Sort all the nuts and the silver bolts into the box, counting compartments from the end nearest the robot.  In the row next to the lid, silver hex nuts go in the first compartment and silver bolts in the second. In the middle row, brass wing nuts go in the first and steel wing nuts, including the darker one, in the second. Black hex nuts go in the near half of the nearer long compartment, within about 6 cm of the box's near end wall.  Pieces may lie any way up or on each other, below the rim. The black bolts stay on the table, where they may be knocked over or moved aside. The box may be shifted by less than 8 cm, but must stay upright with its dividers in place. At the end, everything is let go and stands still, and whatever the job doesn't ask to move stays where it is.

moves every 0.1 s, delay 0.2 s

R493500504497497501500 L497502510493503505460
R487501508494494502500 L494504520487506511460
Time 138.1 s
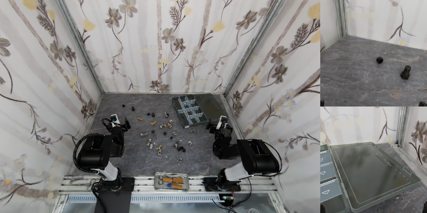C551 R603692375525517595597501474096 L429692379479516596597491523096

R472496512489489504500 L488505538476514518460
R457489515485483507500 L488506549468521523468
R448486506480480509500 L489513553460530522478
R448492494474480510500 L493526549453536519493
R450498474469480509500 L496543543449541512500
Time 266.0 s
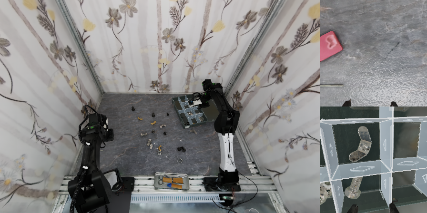C551 R577701412483597515478481596029 L420690345496592538599498515040

R498504491496498499500
R499504492496499499500
R499504494497500499500
R499503496
R500503498
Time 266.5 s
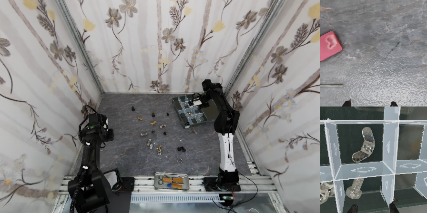C551 R576701411483598514476482595029 L420690345496592538599498515040

R500502499
R501501500
hold
hold
R501508500498500500500
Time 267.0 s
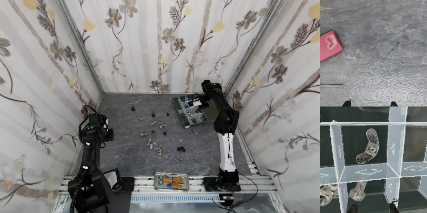C551 R576702410484598512475484596029 L420690345496592538599498515040

R502517499496500500500
R502527499494500500500
R502532500494500500500
R501529501495500500500
R501524503497500500500
R501517504
R501513505500500501500
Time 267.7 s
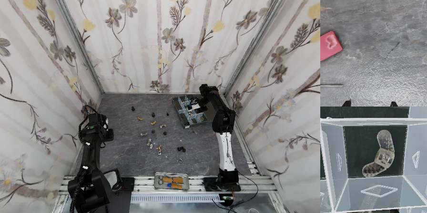C551 R576714409484599503475493597029 L420690345496592538599498515040

R501508504
R501505503
R501502503
R501499502
R501499502
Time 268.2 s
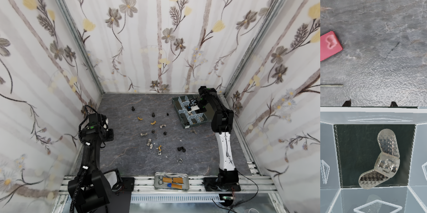C551 R576719409484599502475494597029 L420690345496592538599498515040

R501498501
R501497500
R500498500
R499498500
R499498500
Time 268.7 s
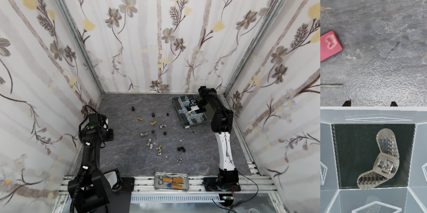C551 R576719410484599502475494597029 L420690345496592538599498515040

R499498501
R499498501
R499498501
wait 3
R500502500
R500503500
R500503501
R499503503501500499500
R499503505502500500500
R498502506
R499502506
R499502505
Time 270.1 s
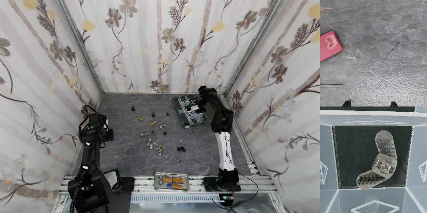C551 R576718410483599502475493597029 L420690345496592538599498515040

R500504502
R501506501
R500508501500500499500
R500508501
R500506502
